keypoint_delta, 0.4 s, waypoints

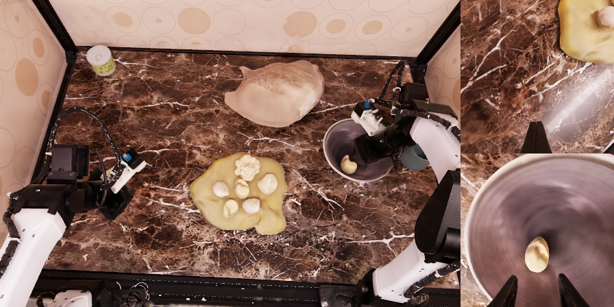R 340 781 357, -21 97 13, 94 16 31, 45. L -235 745 245, 36 86 35, 71 -1 -70, 2. Camera 866, 0 91 42, 100 0 0

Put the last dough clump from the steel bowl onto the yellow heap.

R500509502489496495488502495 L500500500497500503504500497
